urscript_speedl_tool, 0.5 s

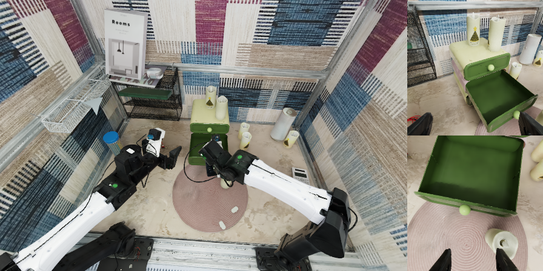R 60 607 385, -8 78 62, 99 -2 15, 47. L -126 521 414, 49 19 85, 87 1 -50, 86. Camera 817, 1 75 66, 100 -1 0

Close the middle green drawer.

speedl(in_tool([-0.044, -0.032, 0.150, -0.13, 0.08, 0.06]), a=5) # right
rq_move(127) # right
speedl(in_tool([0.013, -0.086, -0.001, 0.25, 0.03, -0.06]), a=5) # left
rq_move(18) # left
